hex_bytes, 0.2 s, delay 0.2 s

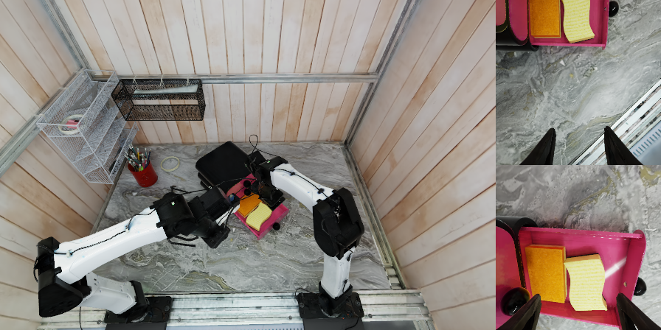R 62 768 467, 1 98 19, 70 13 -70, 79. L -94 678 298, 25 93 26, 71 0 -70, 47. Camera 880, -1 77 64, 100 1 0

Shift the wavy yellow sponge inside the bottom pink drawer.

7F98078028078027F726A80080080080080080080C
